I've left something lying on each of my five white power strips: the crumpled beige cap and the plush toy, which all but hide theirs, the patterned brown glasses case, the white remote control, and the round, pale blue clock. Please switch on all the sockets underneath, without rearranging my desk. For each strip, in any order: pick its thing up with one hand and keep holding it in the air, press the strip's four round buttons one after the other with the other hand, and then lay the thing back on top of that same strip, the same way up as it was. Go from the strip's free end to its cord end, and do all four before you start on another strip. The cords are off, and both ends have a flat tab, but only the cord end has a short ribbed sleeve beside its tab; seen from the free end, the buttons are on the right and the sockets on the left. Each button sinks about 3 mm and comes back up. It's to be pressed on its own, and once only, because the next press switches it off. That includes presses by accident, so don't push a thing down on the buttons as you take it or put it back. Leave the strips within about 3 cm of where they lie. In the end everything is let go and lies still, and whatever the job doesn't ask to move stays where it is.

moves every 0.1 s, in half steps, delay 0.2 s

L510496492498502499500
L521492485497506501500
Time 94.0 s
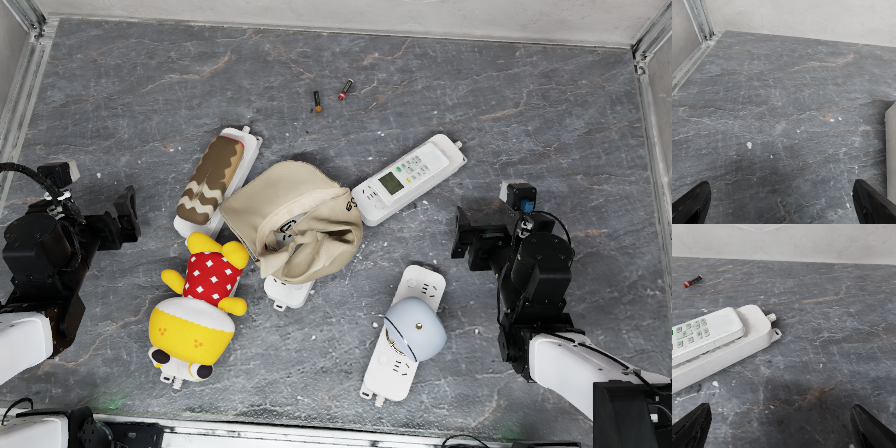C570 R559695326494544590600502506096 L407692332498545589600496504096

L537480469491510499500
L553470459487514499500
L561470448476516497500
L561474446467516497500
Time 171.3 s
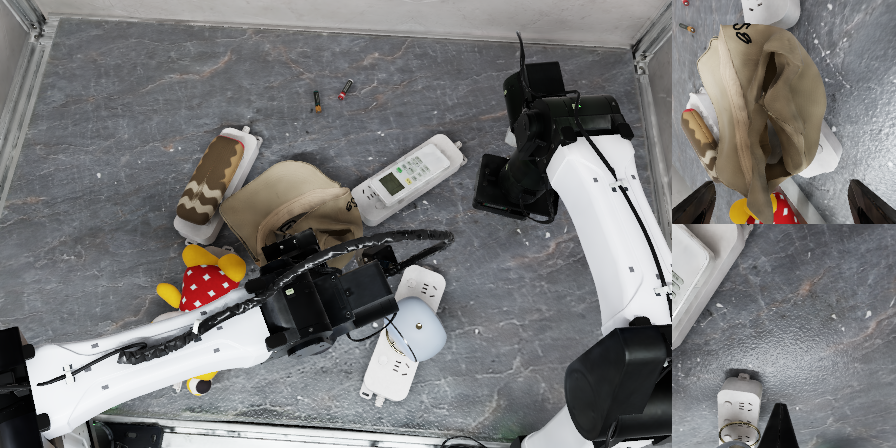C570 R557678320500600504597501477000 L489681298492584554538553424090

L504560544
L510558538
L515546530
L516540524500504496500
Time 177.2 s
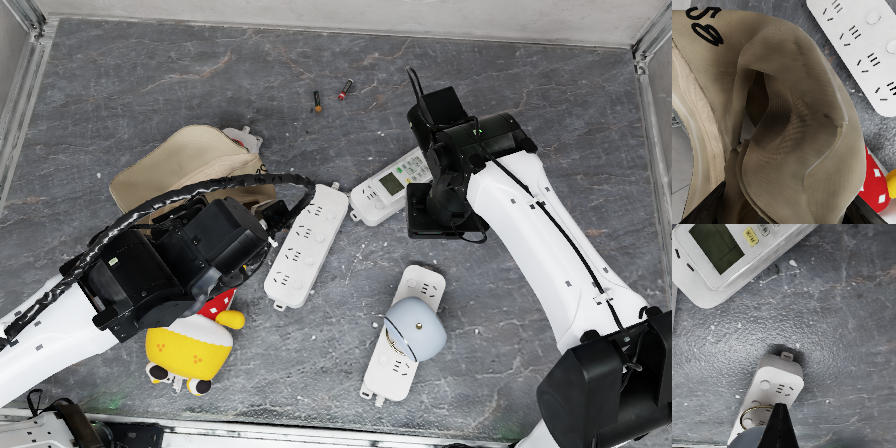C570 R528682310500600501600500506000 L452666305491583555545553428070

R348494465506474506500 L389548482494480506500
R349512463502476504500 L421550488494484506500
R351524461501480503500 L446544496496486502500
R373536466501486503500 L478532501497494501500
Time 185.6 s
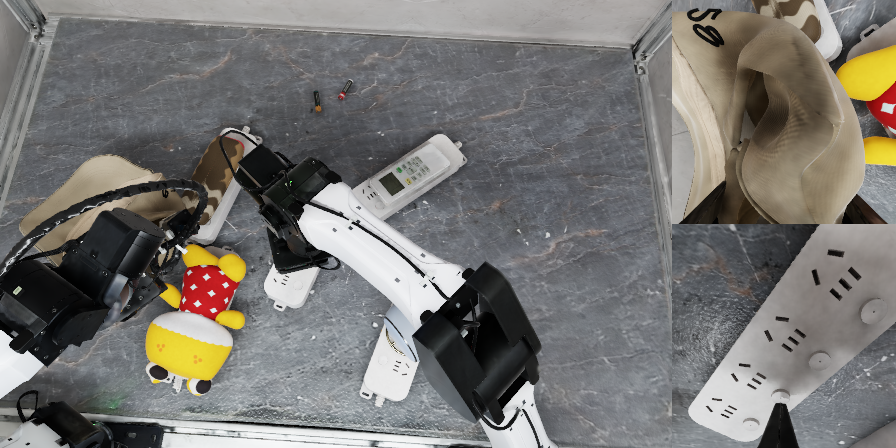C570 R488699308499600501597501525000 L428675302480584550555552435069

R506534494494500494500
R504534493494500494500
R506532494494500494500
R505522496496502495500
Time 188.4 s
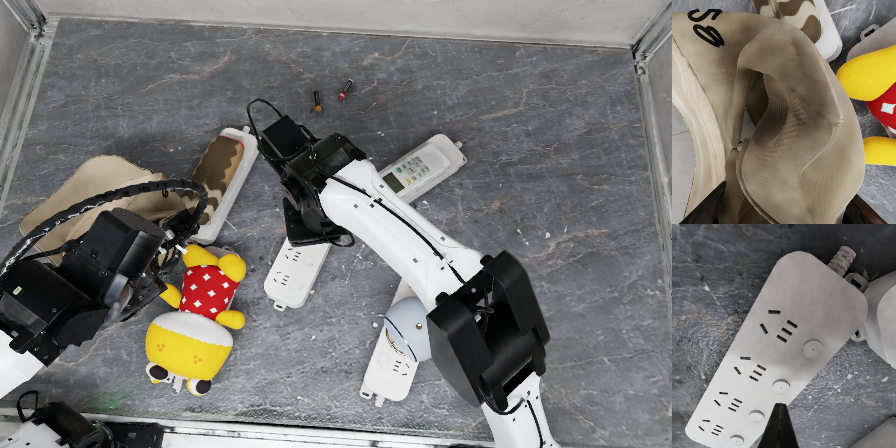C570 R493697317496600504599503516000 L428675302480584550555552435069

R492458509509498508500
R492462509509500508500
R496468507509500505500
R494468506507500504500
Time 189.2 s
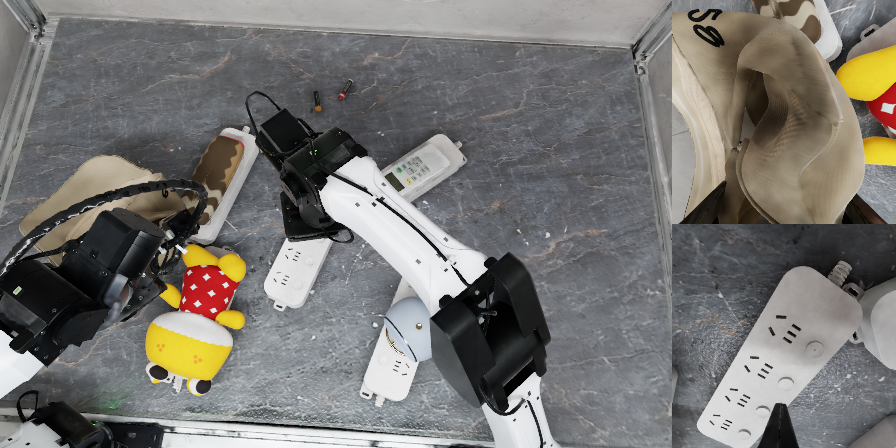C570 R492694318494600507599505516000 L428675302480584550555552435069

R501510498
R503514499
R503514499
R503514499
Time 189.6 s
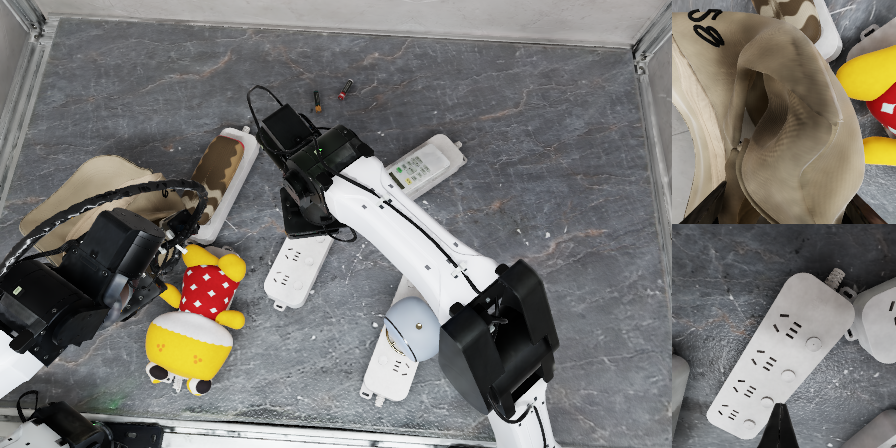C570 R492691318493599509599506516000 L428675302480584550555552435069

R502510501
R501508503
R499506502
R499506502
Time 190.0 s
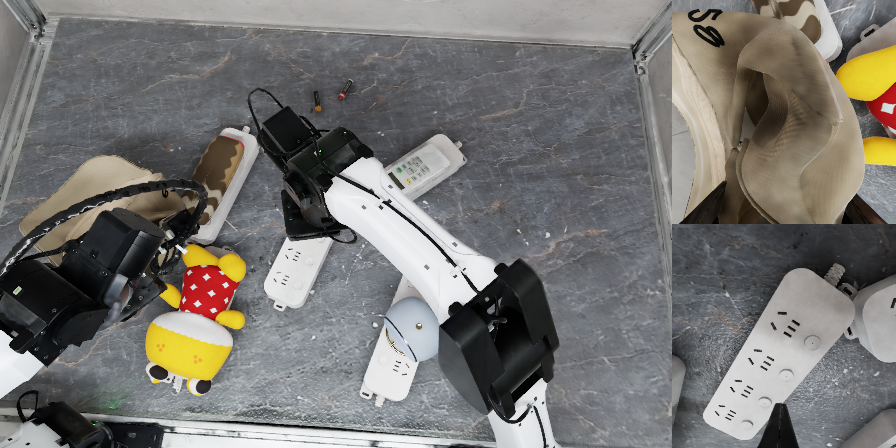C570 R492691318493599508599505516000 L428675302480584550555552435069

R500506500
R502506501
R500506500
R501522498495500497500
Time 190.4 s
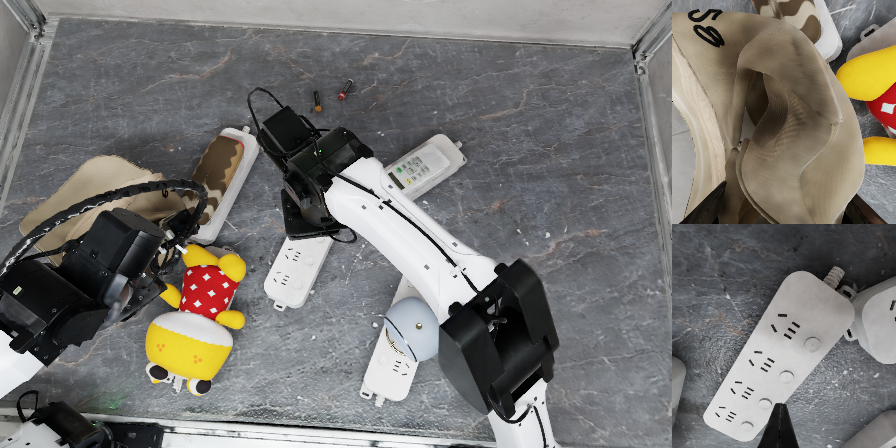C570 R492691318493599509599505516000 L428675302480584550555552435069

R502538497490500494500
R505554496487500490500
R504562493486500489500
R504550493488500493500
R503536495491500495500
R503526495495500497500
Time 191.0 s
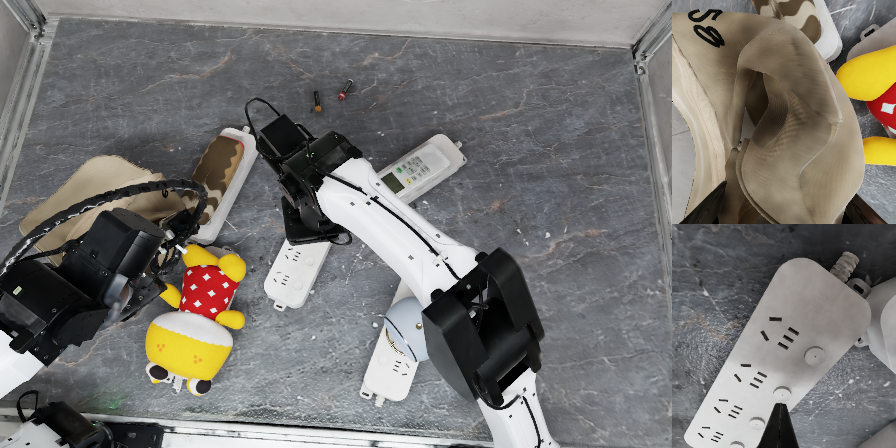C570 R493699318498600503599502516000 L428675302480584550555552435069

R501528494
R502526492
R503520495
R502516497
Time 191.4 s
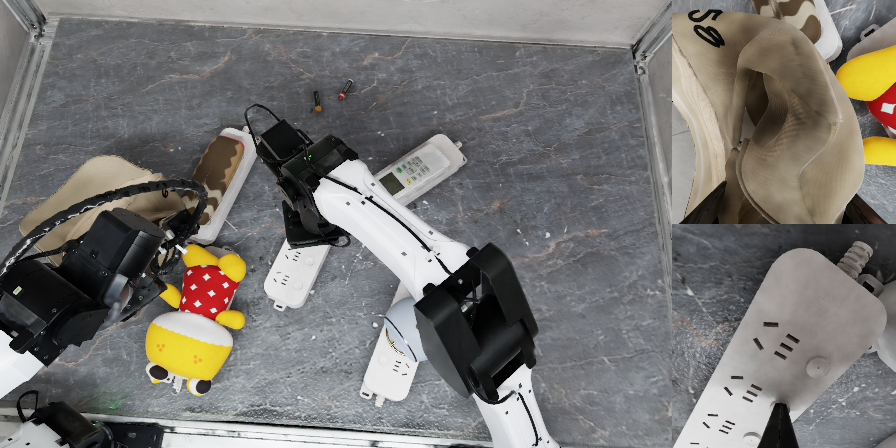C570 R493702317499600502599501516000 L428675302480584550555552435069

R502516497
R500516496
R501516494
R502516497
R502514497
R502512497
R500510496
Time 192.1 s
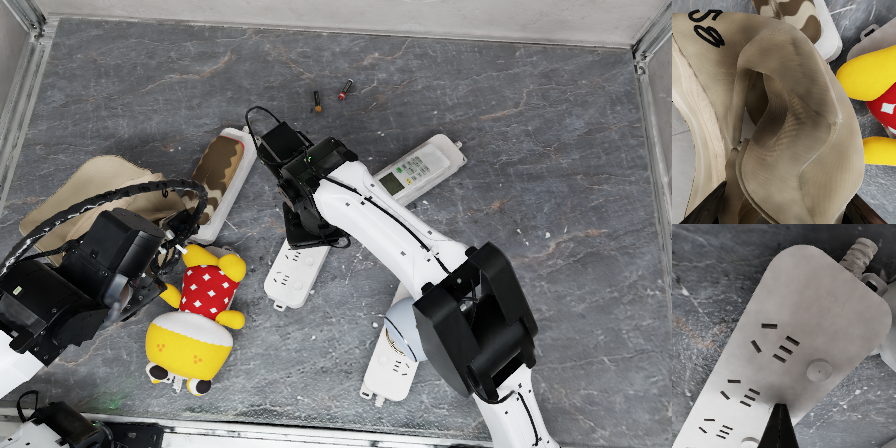C570 R493703317499600502599501516000 L428675302480584550555552435069

R502510497
R502510497
R502510497
R500510496
R500510496
R502510497
R502510497
R502510497
R497472501502500504500
R494434506509500508500
R496416514513500513500
R498400522518502516500
R508406545520508517500
R520408568520514517500
R519416570518514516500
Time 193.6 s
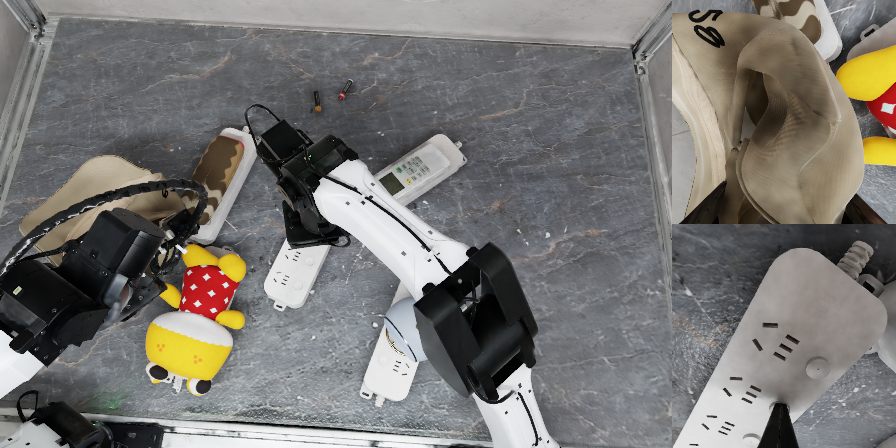C570 R493702318499600502599501515000 L428675302480584550555552435069

R515434556516510512500
R506456525508504507500
R500468507504500505500
R495466504504500505500
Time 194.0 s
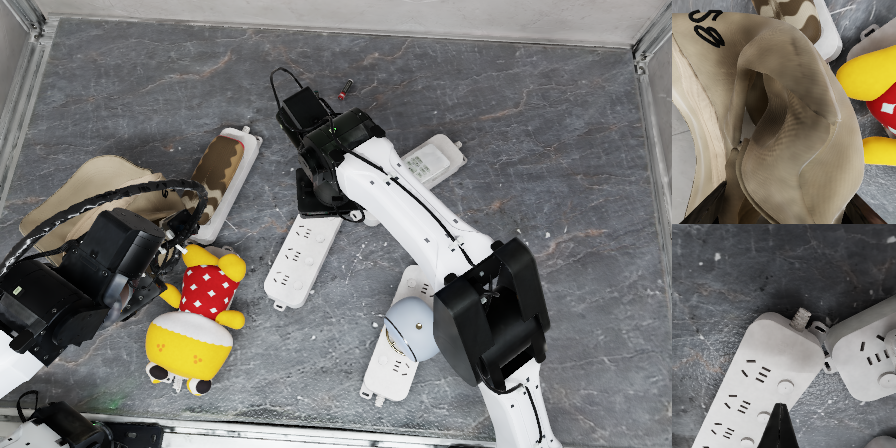C570 R497696327494599509600505508000 L428675302480584550555552435069

R495460504506500506500
R494458506508498507500
R494458506508498507500
R494460506508500507500
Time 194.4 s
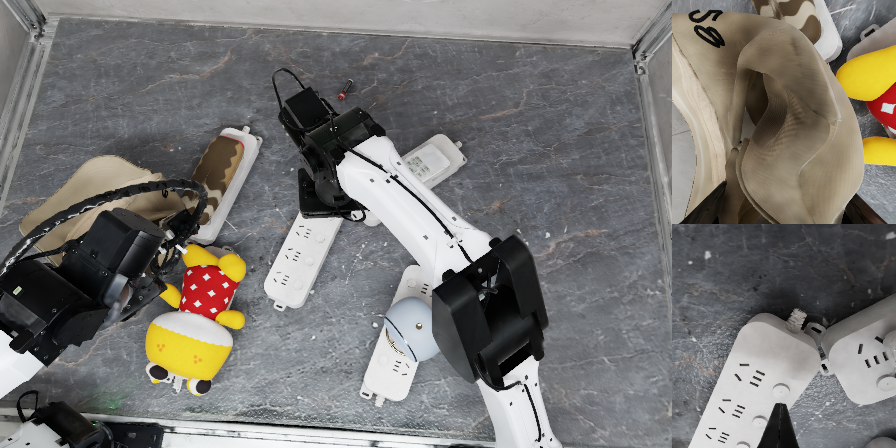C570 R497697327495600508600504508000 L428675302480584550555552435069

R495464504507498504500
R497468501507498504500
R499474502505500503500
R500478500
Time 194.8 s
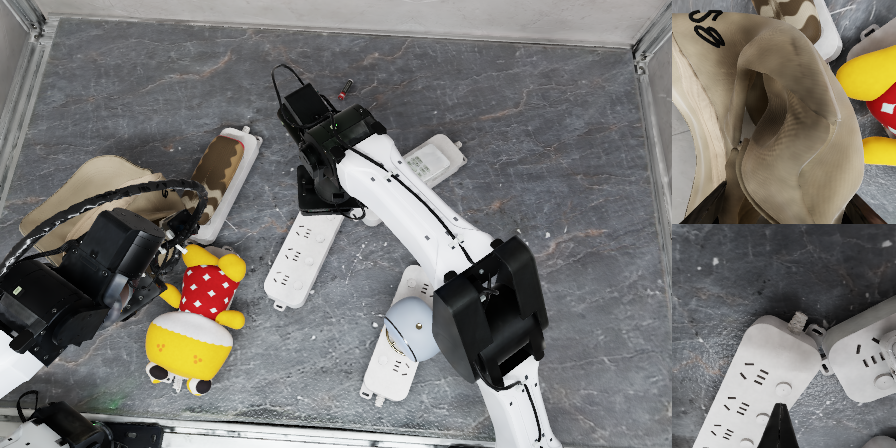C570 R497695328494599509600505508000 L428675302480584550555552435069

R500486500
R500494500
hold
hold
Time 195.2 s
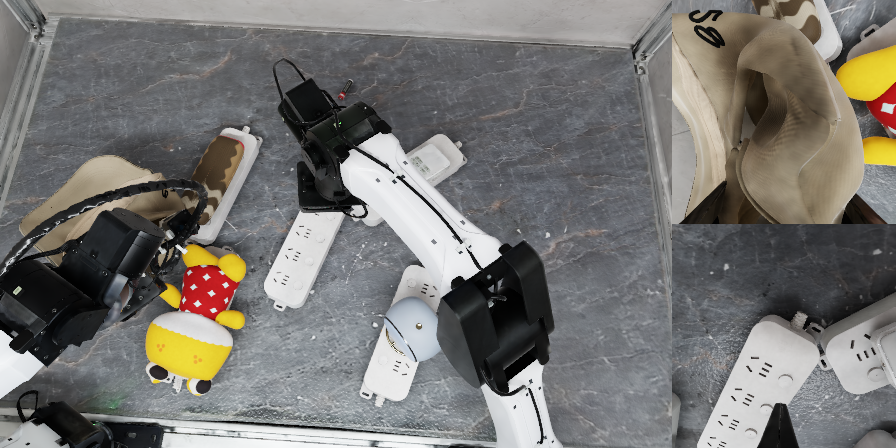C570 R497692328493599511599506508000 L428675302480584550555552435069

hold
R500516500497500498500
R501528498495500497500
R502542497491500495500
R502554497490500494500
R503562495486500492500
R504572493486500489500
R504576493486500489500
R504572493486500489500
R505566491488500493500
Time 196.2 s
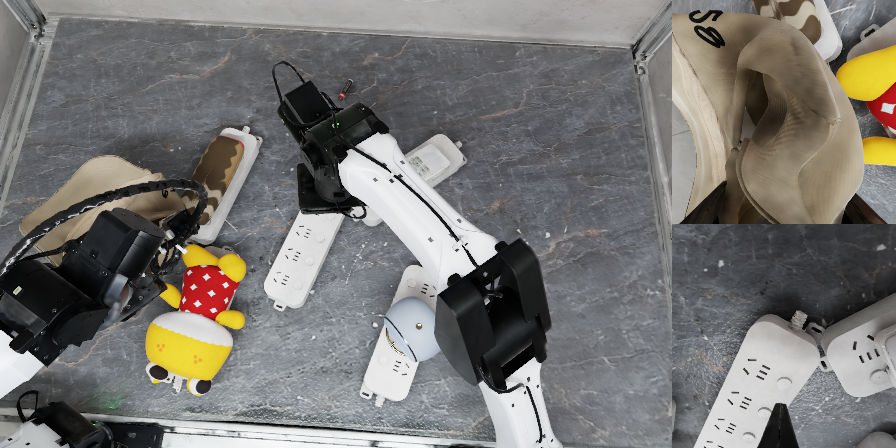C570 R497695328494599509600505508000 L428675302480584550555552435069

R505566491490500494500
R505560491490500494500
R504554493491500495500
R502548497491500495500
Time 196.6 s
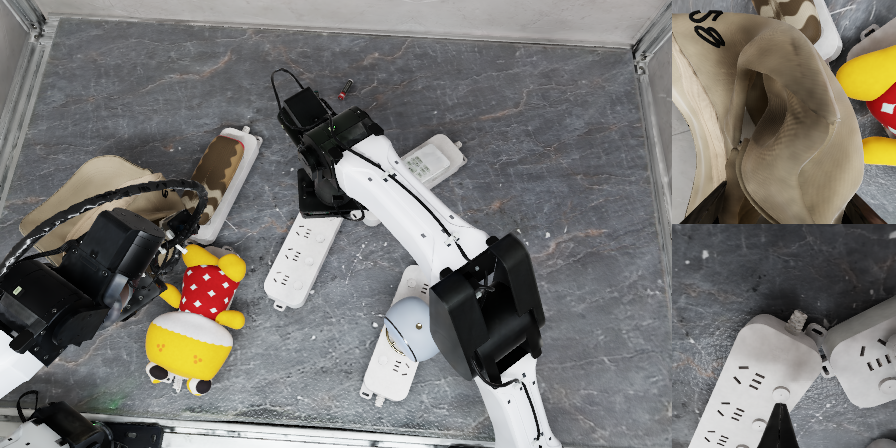C570 R497699327496600507600504508000 L428675302480584550555552435069

R502548497491500495500
R503548495491500495500
R503548495492500493500
R503542495492500493500
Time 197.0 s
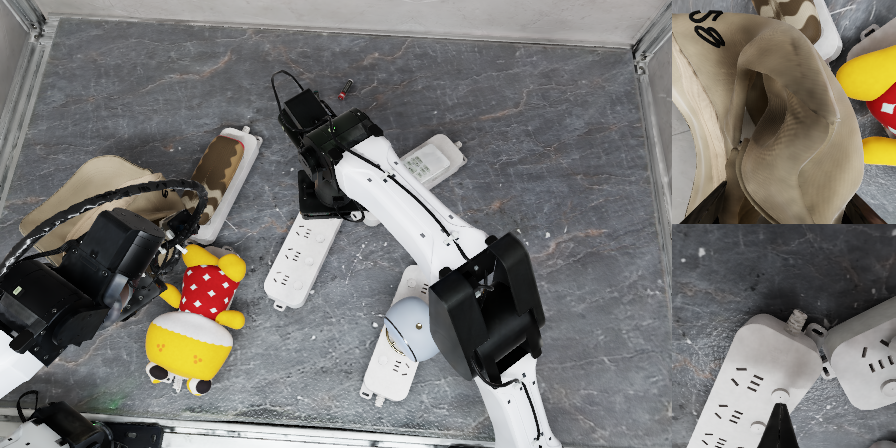C570 R497699327496600507600504508000 L428675302480584550555552435069

R503530495495500497500
R502514497
R502512497
R502512497
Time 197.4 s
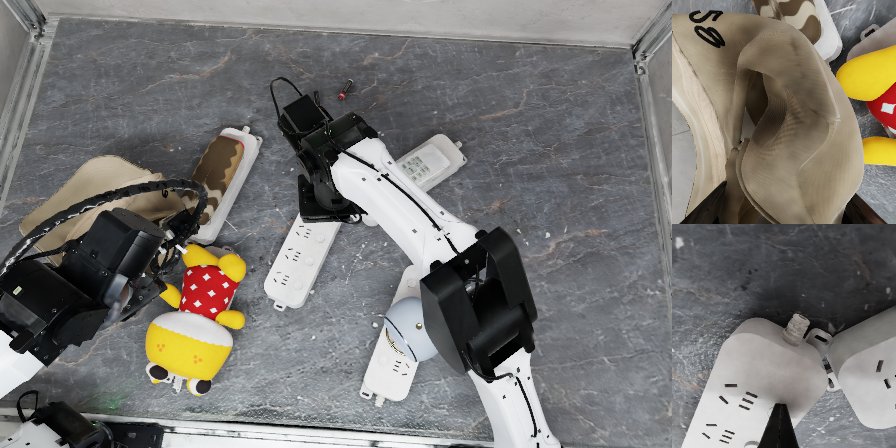C570 R497703327497600505600502508000 L428675302480584550555552435069

R502512497
R502512497
R502512497
R502512497
R502512497
R502512497
R504512498
R504512498
R502492497
R503474495
R503438495
R504402498
R525386497502500501500 L521496503500506500500
R551384493504502505500 L543494507500512500500
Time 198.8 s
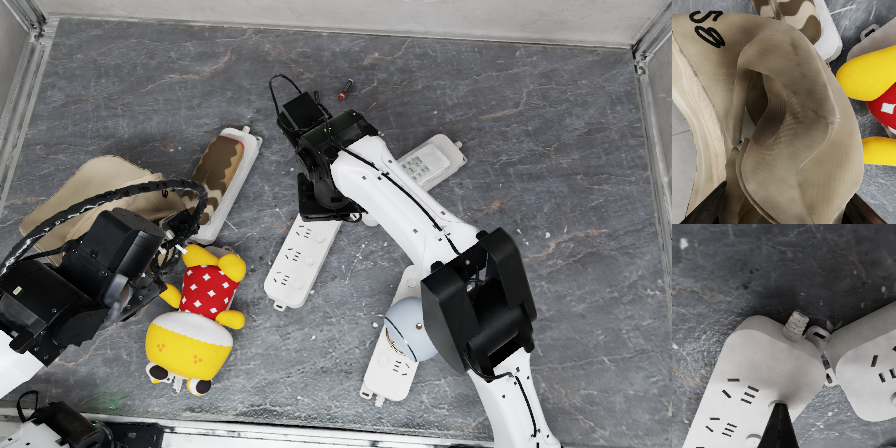C570 R497700327498600504600502508000 L428675302480584550555552435069

R581414486506504506500 L582488515498514499500
R600420493512506512500 L612488516494516499500
R609424505521508515500 L629490519492506498500
R603430520530508520500 L628494516492496498500
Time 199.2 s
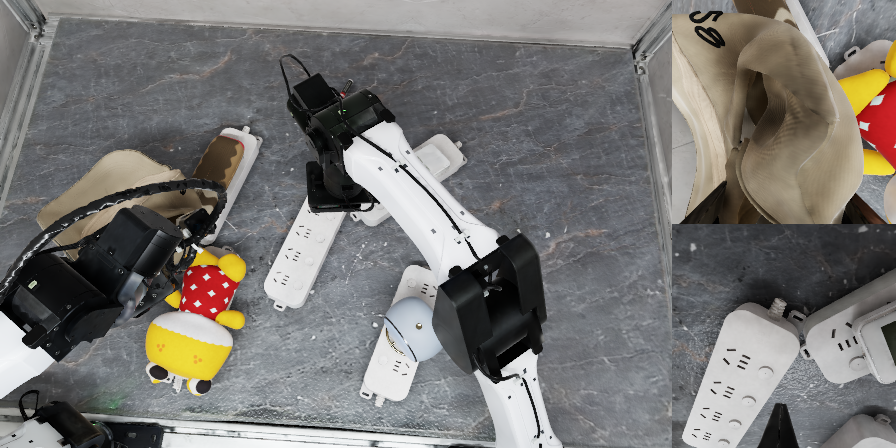C570 R504692326498600502600502506000 L436673303484584551550552431069

R607444527536510522500 L618500513493486500500
R615454530539512521500 L609504509495478501500
R625458536541514518500 L596510507495472504500
R629458542545516515500 L586512505496470507500
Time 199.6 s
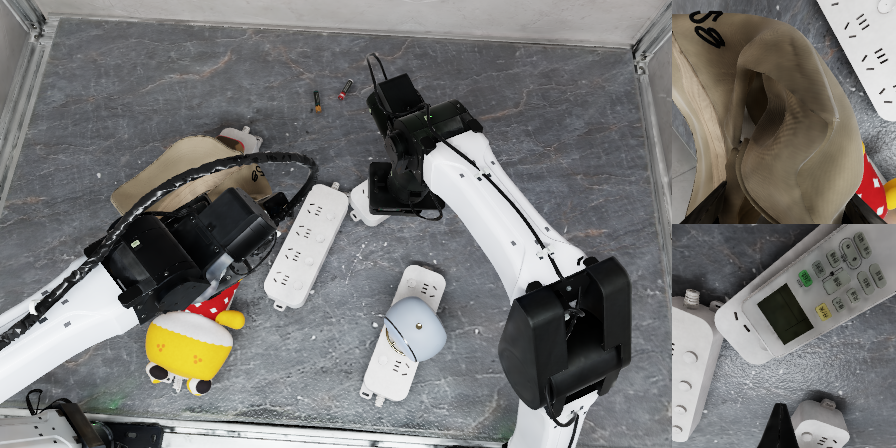C570 R524690325493600507600507498000 L460671308488586549550548428069

R614456543542516511500 L575518503498468508500
R600454539539514509500 L564520501498468511500
R572450539534510506500 L555524498500468512500
R553448532530508504500 L550528498499468513500
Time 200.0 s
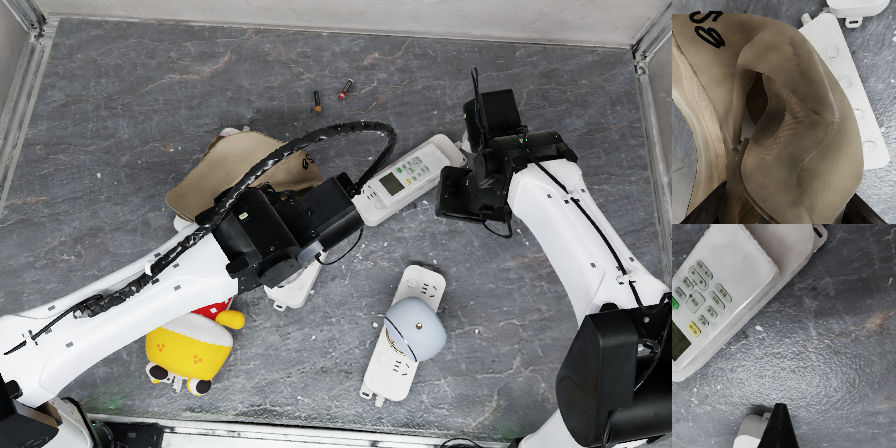C570 R547692326491598518598512486000 L479672311484587547559547434069

R528448526524504503500 L542536497501470514500
R509448520521500503500 L539542498501472517500
R501448517520498502500 L526558495501474517500
R500450516519498504500 L520572494501476517500
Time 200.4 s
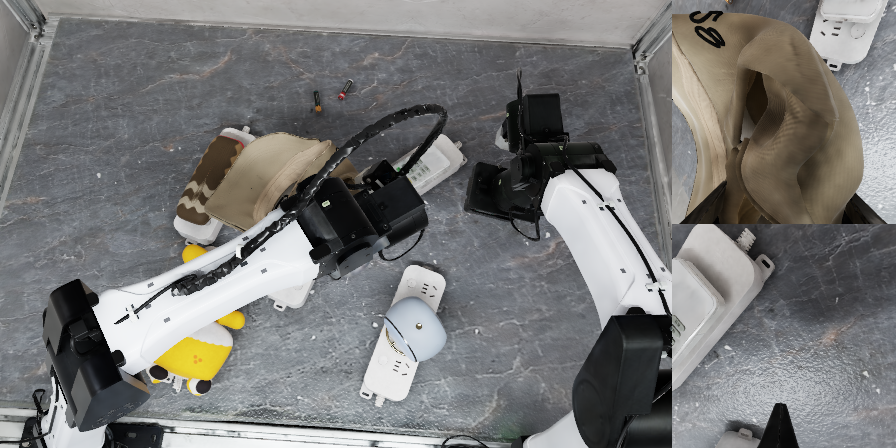C570 R556692328491597524597514481000 L493675313479586546568547444069

R501450514517500503500 L499576490499484518500
R501450514517500503500 L487572490500490516500
R502454513515500502500 L482558491501494514500
R501468510512500500500 L484554492500498512500
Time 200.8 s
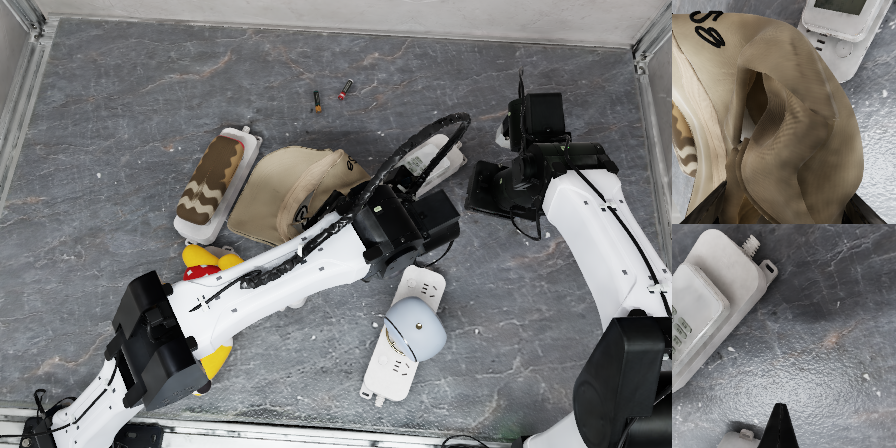C570 R556691329490596526597515482000 L499685314473586544573548451069

R501484510507500500500 L487546494500500512500
R500494507 L487544494500500512500
R500498504 L485532493500500512500
R500498504 L484528492499500513500
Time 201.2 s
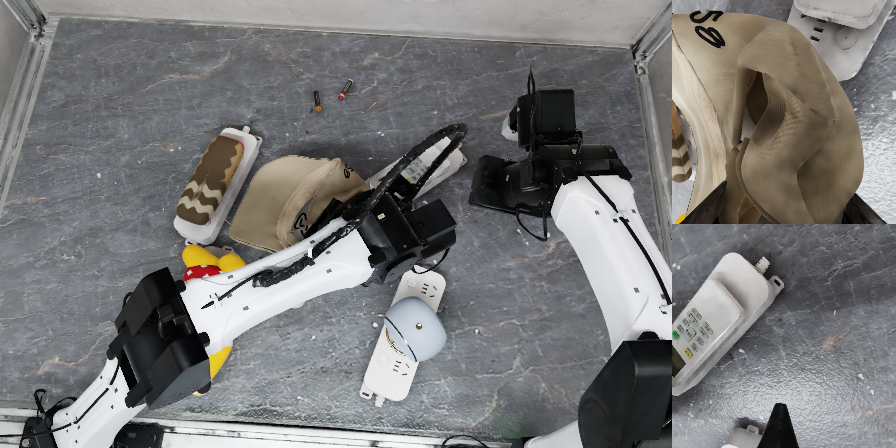C570 R556686330489594531597517483000 L499691314472585544573549452069

R500498504 L482524491499500513500
L480524490498500515500
L480524490498500515500
L478524489498502515500
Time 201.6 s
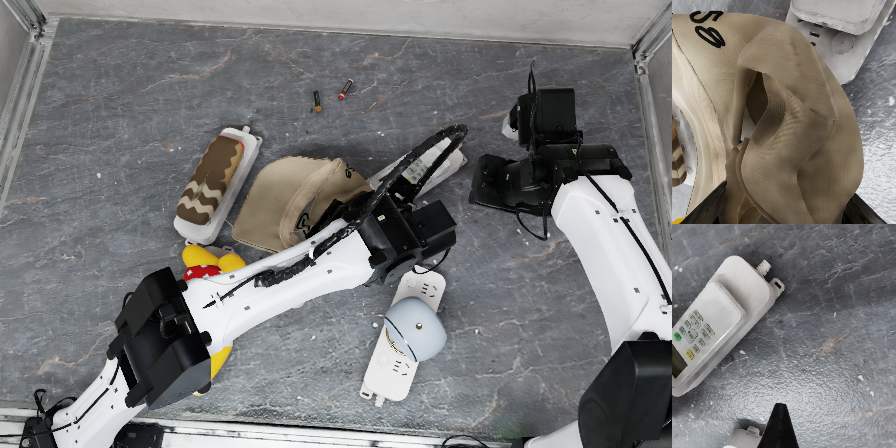C570 R556686330489594532597517483000 L499692314472585544574548453069

L480522490498502515500
L486516492497502512500
L493506496499500506500
L494498499
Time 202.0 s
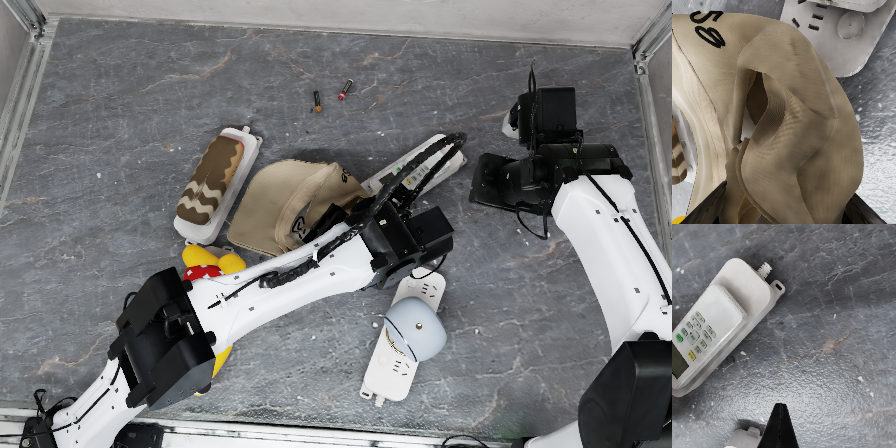C570 R556685330489594532597517483000 L498694313469584544572551453069

L496494500
L498494499
L500494500
L500494500
